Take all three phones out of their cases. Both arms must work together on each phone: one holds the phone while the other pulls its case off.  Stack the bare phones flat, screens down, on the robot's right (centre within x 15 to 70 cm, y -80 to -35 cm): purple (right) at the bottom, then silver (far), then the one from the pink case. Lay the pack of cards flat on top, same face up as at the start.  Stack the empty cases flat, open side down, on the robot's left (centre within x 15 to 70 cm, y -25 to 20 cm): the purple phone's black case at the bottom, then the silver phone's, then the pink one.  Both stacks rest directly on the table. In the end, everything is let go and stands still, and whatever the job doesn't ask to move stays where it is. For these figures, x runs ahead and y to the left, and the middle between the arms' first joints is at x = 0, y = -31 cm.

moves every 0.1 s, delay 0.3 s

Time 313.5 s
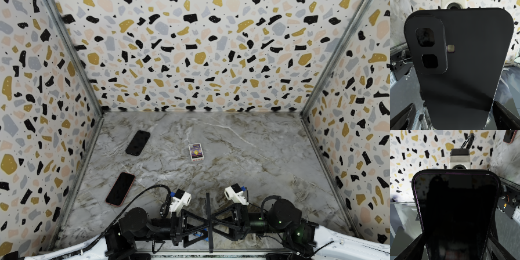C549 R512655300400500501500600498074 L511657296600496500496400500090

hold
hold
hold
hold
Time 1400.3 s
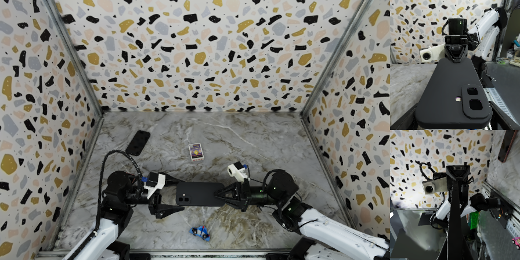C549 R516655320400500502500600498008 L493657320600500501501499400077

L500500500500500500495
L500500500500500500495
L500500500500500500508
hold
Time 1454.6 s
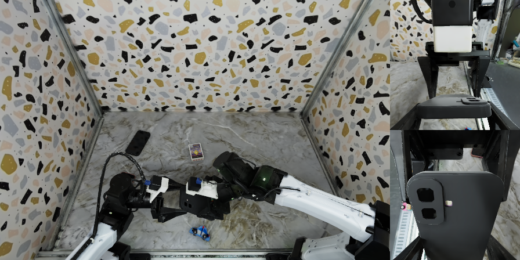C549 R503666317432573498500504600074 L495658317600502501501496400074

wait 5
L500500500500500500516
L500500500500500500516
L500500500500500500512
R500497500
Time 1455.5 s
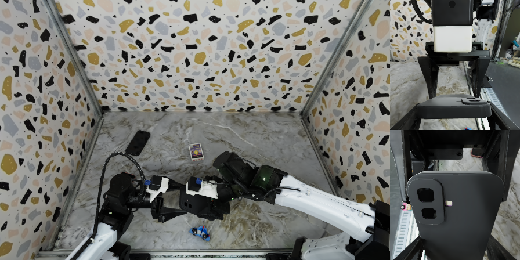C549 R503666317432573498500504600074 L495658317600502501501496400076

R500496500
R500496500
R499496499
R499496499
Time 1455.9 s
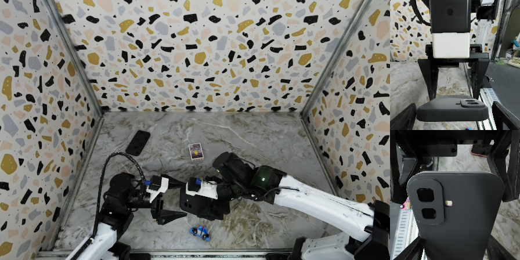C549 R503667317433574498501504600074 L495658317600501501501497400089

R499496499
R500496500
R500496500
R499496499
R499496499
R499496499
R499496500
R499496499
R499496500
R499496500
R499496500
R499497499 L494500500
R499497500 L488500500
R500497500 L485500500
R500497500 L486501498
L489502496
L493503496
L493504497498502501500
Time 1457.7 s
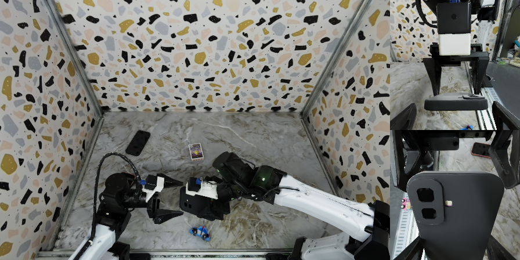C549 R503667317432574497500504600074 L491657318600501502502498400089

L492503497
L491502498
L491503498
L494505497497502500500
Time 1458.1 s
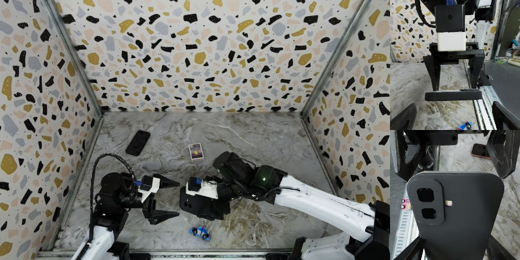C549 R503666316432573497500504600074 L489656317600501501501499400089

L497505497497501500500
L499505497497501500500
L499505498
L499505498497501500500
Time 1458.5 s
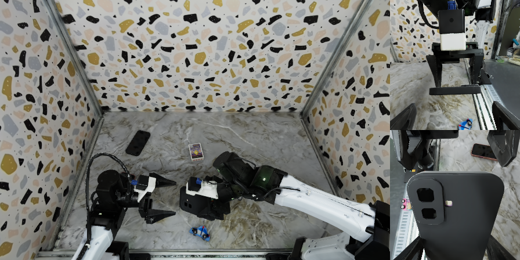C549 R503666316432573498500504600074 L486656317600501502502500400089

L499505499497501500500
L499505499
L500505500
L500504500
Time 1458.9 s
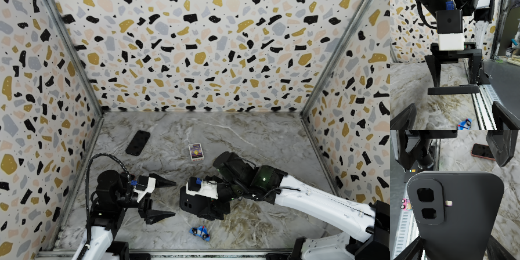C549 R503666316432573498500504600074 L486656317600501501501500400089

L500504500
L500504500
L500504500
L500504500
L500502500
hold
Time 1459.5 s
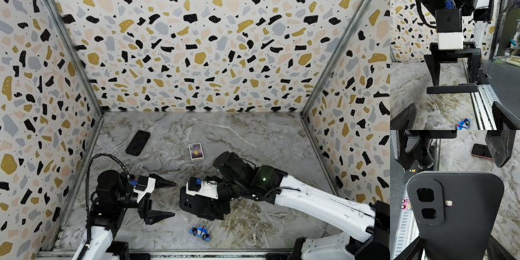C549 R503666316432573498500504600074 L486656317600501500500499400089

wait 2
R504501514
R509501527
R513501538
R513504542
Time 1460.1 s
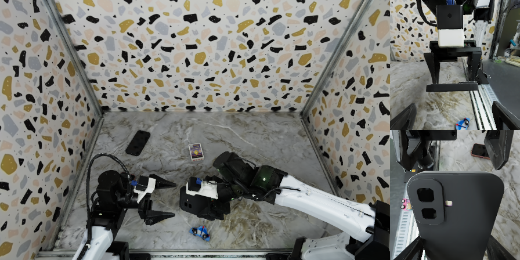C549 R503666316432573497500504600074 L486657317600501500500498400089

R512510538499497498490
R512512535498496498490
R507517535497496494490
R501521536497496490490
